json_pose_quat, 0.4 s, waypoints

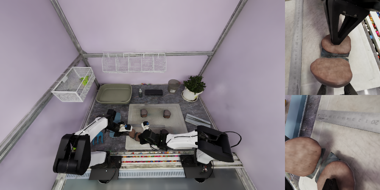R 155 80 38, 34 63 -69, 26 -77 -58, 0. L 175 171 68, -10 -68 -73, -99 15 0, 23. Camera -52 57 795, 63 0 -77, -1 -100 -1
{"right": {"position": [0.155, 0.080, 0.038], "rotation": [0.330, -0.918, -0.064, -0.210], "gripper": 0.000}, "left": {"position": [0.175, 0.171, 0.068], "rotation": [0.281, 0.606, -0.704, 0.241], "gripper": 0.023}}

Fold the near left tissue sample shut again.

{"right": {"position": [0.151, 0.074, 0.033], "rotation": [0.312, -0.926, -0.070, -0.198]}, "left": {"position": [0.168, 0.117, 0.093], "rotation": [0.290, 0.608, -0.698, 0.243], "gripper": 0.022}}
